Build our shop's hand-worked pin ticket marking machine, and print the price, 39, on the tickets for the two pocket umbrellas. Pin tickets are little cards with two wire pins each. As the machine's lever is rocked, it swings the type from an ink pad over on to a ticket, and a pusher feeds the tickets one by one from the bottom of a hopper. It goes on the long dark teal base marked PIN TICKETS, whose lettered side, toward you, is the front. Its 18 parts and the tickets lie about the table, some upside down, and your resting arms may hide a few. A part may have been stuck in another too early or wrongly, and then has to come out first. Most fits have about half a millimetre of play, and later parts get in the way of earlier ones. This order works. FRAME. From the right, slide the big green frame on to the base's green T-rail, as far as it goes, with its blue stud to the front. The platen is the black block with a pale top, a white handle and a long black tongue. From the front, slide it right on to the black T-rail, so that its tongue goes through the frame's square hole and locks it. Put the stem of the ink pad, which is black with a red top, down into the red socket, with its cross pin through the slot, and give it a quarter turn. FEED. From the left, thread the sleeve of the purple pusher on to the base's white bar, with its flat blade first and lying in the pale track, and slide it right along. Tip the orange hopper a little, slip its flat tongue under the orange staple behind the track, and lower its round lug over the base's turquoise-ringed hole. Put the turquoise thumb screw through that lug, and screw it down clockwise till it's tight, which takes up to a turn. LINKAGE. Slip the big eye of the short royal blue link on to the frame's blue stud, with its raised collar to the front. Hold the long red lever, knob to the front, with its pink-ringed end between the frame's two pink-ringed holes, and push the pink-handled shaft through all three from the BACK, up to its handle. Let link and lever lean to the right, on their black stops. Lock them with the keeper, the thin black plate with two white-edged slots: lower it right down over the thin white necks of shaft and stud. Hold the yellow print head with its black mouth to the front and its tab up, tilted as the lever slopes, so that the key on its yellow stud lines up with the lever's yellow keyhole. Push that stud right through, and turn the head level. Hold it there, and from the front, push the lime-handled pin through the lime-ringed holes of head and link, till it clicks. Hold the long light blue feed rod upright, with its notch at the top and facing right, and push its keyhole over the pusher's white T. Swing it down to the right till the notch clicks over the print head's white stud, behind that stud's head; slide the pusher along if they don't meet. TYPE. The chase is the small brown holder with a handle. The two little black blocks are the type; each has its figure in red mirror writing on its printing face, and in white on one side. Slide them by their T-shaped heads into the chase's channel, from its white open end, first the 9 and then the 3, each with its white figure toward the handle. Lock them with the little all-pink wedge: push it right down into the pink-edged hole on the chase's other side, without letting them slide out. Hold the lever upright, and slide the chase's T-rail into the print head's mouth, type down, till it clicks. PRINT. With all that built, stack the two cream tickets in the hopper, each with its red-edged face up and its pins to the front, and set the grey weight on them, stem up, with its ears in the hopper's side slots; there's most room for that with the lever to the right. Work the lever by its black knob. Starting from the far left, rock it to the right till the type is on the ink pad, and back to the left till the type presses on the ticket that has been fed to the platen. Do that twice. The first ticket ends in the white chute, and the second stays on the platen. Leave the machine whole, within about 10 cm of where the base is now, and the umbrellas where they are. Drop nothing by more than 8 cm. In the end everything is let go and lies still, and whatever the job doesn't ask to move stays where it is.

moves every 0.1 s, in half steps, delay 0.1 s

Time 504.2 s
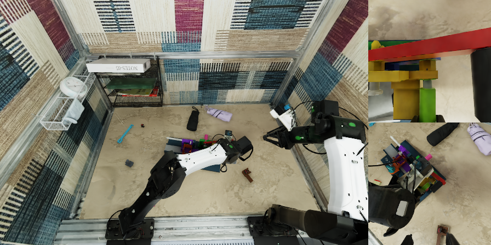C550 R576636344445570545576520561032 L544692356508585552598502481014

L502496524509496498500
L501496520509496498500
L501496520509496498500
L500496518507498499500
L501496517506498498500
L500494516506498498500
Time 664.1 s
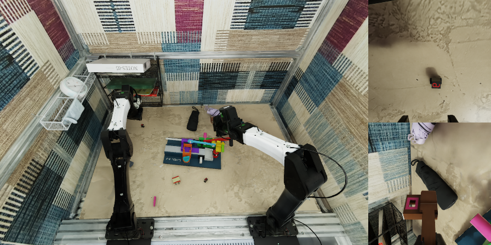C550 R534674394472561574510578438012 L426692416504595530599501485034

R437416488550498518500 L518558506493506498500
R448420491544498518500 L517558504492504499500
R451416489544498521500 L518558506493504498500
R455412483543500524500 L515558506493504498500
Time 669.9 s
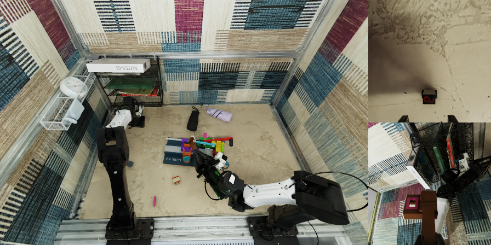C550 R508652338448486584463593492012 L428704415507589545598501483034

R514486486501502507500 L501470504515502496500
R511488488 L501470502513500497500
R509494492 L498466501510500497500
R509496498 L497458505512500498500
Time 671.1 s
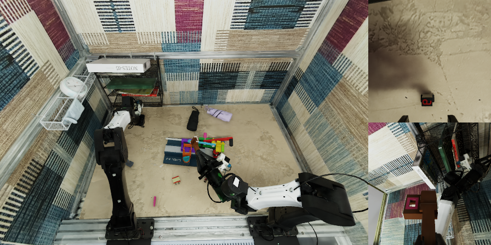C550 R509650336449484585460591493012 L429699416509585552598500482034

L499510496
L500508497
L500508497
L500506500
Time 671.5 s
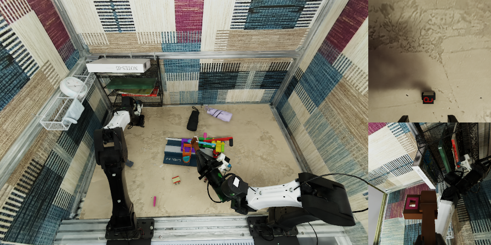C550 R510650336449484585460591493012 L428699416509586551598500482034

L500506500
L500506500
L498506501
L500506503
L498506501
L498504501
L498506501
L498506501
L501504502
L498504501
L500504503
L500502503
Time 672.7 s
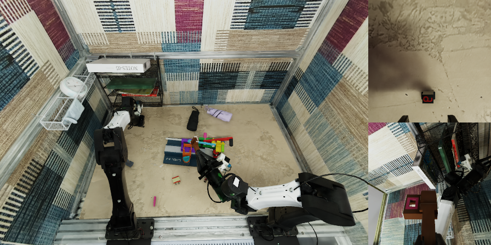C550 R510650336449484585460591493012 L428700416510586550598500482034

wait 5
L500496500
L500492500501500502500
L500492500
L500494500
L500494500
L499494498
L500494500
L500494500
L500494500
L500494500
L499494498
L500494500
L500494500
L502494499
L502494499
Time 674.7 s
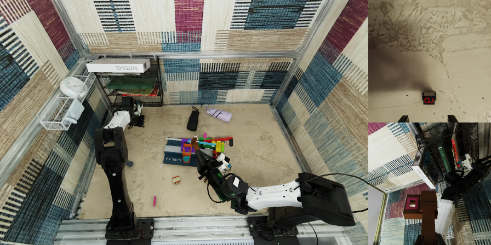C550 R509650336449484584460591493012 L428700416509586550598500482034

L504506505503500500500
L503518510
L506530513
L507542515
L506546510
L505556506
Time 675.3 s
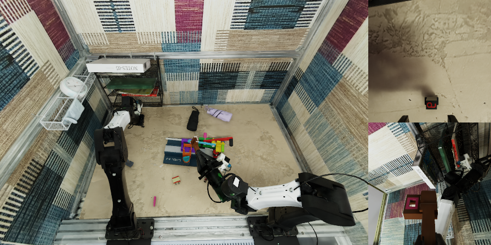C550 R509650336449484584460591493012 L428699418508584553598502482034

L505562503
L507564502493500498500
L507566499493500498500
L507564499493498498500
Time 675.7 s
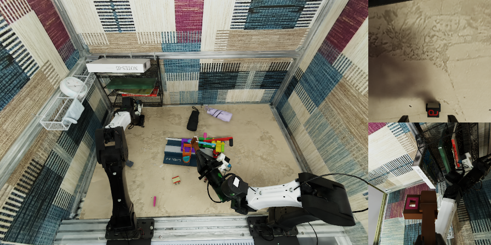C550 R509650336449484584460591493012 L428703419508584553598502482034

L507562499493498498500
L507556499493500498500
L507554496493500498500
L509548495
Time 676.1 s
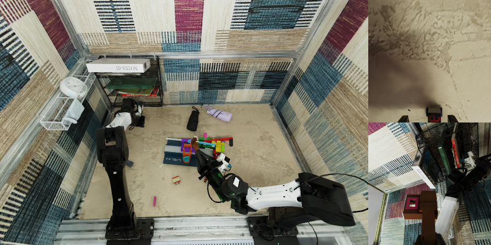C550 R509650336449484584460591493012 L427705419508585553598502483034

L509542498
L509542495
L509542495495500497495
L508540494495500497495
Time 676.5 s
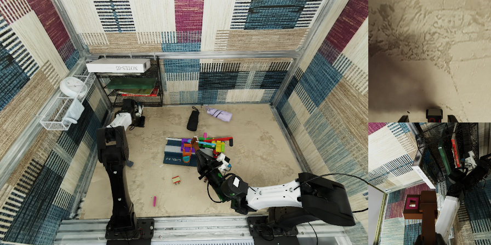C550 R509650336449484584460591493012 L428707420508585553598502482033

L506528495496500498490
L504510499499498498490
L503496503502498499490
L501492504502498499493
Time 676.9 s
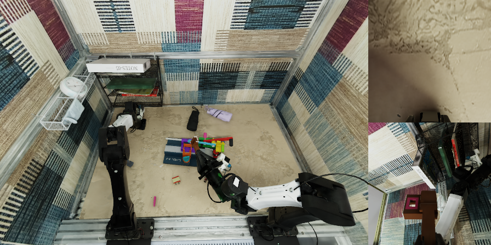C550 R509650336449484584460591493012 L428711419508586550598501483019

L498494501
L500494500
L500494500
L500494500
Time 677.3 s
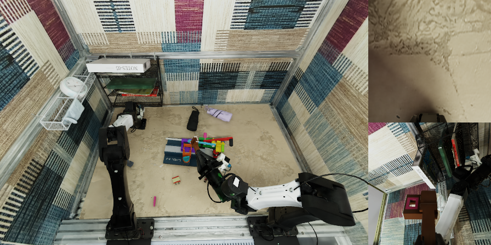C550 R509650336449484584460591493012 L429711419508586551599500483016

L500496500
L500494500
L500494500
L498494501
L500496500
L500494500
L500496500501502502495
L500496500501502502495
L500496500500502500493
L500496500500500500495
L500496500500500500495
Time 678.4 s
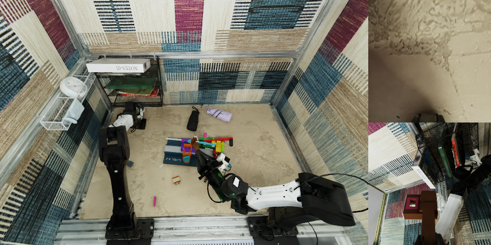C550 R509650336449484584460591493012 L429711419508586551599500483014

L500496500500500500505
L500496500
L500496500
L500496500
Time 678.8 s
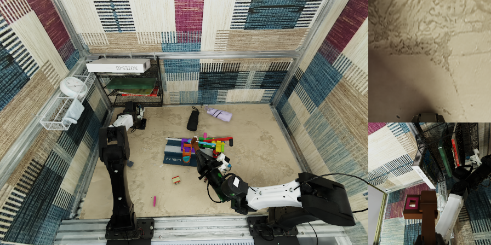C550 R509650336449484584460591493012 L429711419508586550599500483014

L500496500
L498496501
L498496501
L498496501
L500496503
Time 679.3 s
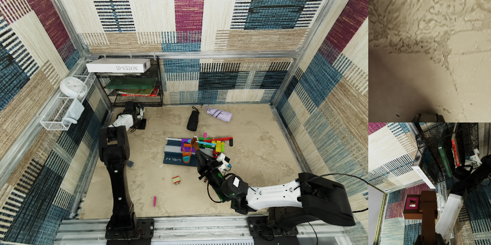C550 R509650336449484584460591493012 L429711419509586550599500483014

L500496503
L500496503
L500496503
L500496503
L500476500
L500456497503500497500
L514436501510502494500
L529420507518504490500
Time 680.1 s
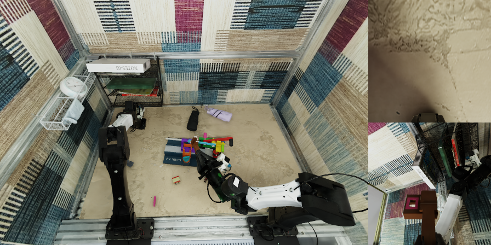C550 R509650336449484584460591493012 L429709418509586550599500483014

L550410510528508484500
L565416505532512479500
L584418497534516472500
L593410495538520468500
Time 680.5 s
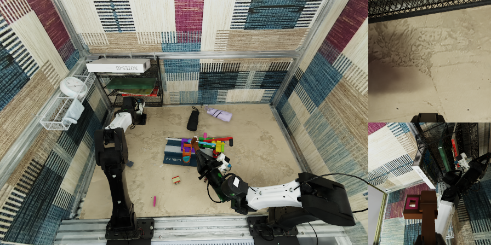C550 R509650336449484584460591493012 L436694418517578560598496478014

L596400487543522467500
L598388483545524467500
L597382473547528466500
L598382467547530466500
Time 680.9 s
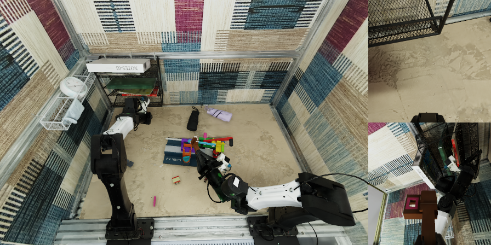C550 R509650336449484584460591493012 L449680414534563570593487467014

L593388452545532467500
L593392442544532468500
L590396429542536469500
L587396424542538469500
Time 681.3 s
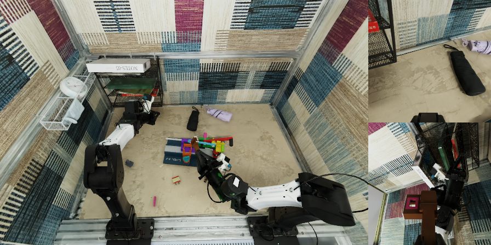C550 R509650336449484584460591493012 L462665404552543574585482451014

L574408424539536472500
L564422427535532476500
L557434428530530480500
L541456450522522486500
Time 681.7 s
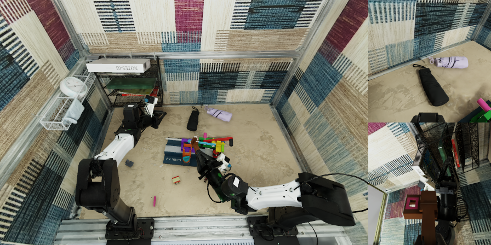C550 R509650336449484584460591493012 L472653392567524570574481436014

L537460445522522486500
L536464438522524486500
L542464423522528486500
L533466440519522489500
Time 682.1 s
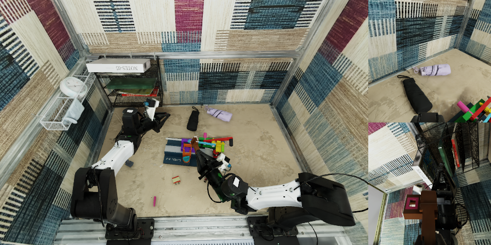C550 R509650336449484584460591493012 L477648383575515565567483427014

L532464436522524489500
L530470430522524489500
L534476413521528490500
L528480434516522491500
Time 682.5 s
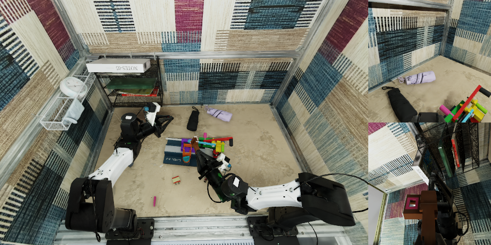C550 R509650336449484584460591493012 L481643373581506558558487419014

L526478431519522492500
L523484425519524492500
L526492410519528492500
L521490432516522494500
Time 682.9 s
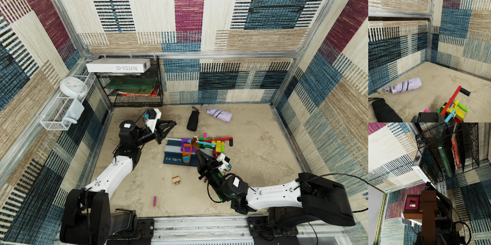C550 R509650336449484584460591493012 L484640362587498549549492413014

L519490429516522494500
L516496423516522494500
L515506425513520497500
L516506429513520497500
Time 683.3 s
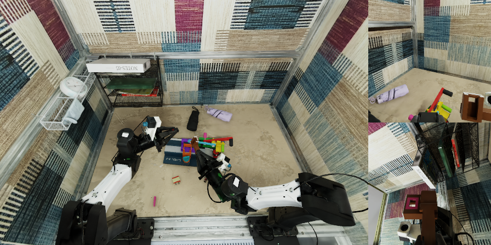C550 R509650336449484584460591493012 L487638351592493540540498408014

L514506436513516497500
L521512451510514497500
L530512464507510496500
L539506488504506499500
